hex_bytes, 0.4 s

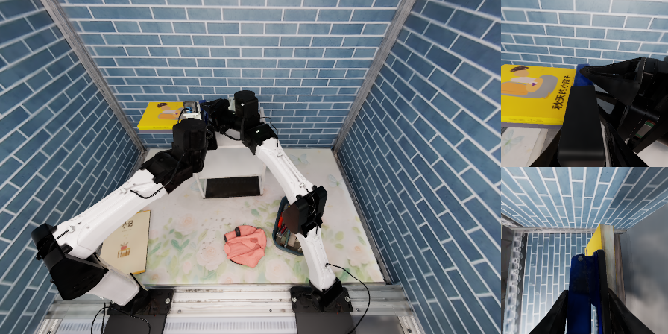R -156 375 566, -86 6 51, 8 100 1, 43. L -156 392 495, -6 20 98, 100 -4 7, 45. Camera 802, 1 77 64, 100 -1 0

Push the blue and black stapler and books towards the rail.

7FB8027FF7FB7FF812FFF8128017F87F17F57F282E
